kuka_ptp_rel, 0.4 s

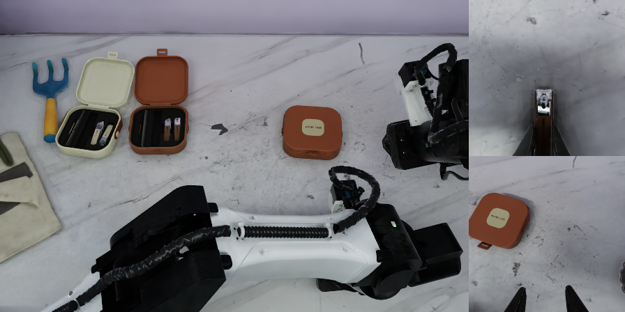R joints 4 82 47 -16 -7 -9, 368 -259 108, 61 16 -78, 25 -97 0, 38. L joints -75 143 119 -62 -30 -81, 204 -153 22, 50 7 -87, 11 -99 -1, 17. Camera -119 -3 724, 59 1 -80, 1 -100 -1

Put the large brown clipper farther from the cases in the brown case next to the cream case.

R: GRIP(38.9)
L: PTP_REL {A1 1.63, A2 -4.77, A3 1.04, A4 -4.47, A5 0.11, A6 2.36}
L: GRIP(10.7)
